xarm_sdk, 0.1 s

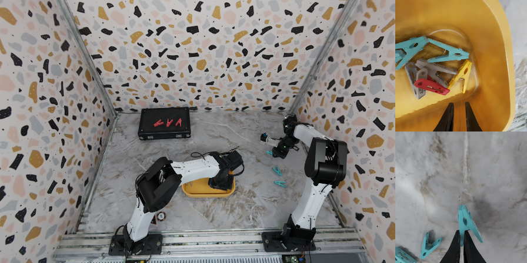R 395 -355 40, 9 10 -99, 80 -60 1, 4. L 218 -56 52, 5 -19 -98, -30 -94 17, 17. Camera -134 80 879, 64 -3 -77, -2 -100 2
right.set_servo_cartesian([394.8, -355.5, 40.3, 179.2, -7.5, 53.1])
right.set_gripper_position(34)
left.set_servo_cartesian([218.0, -55.9, 51.5, 170.4, -6.2, -16.9])
left.set_gripper_position(154)

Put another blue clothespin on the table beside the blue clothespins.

right.set_servo_cartesian([391.0, -354.7, 21.4, 180.6, -6.6, 53.0])
right.set_gripper_position(0)
left.set_servo_cartesian([217.8, -64.6, 32.5, 169.2, -4.4, -16.8])
left.set_gripper_position(163)
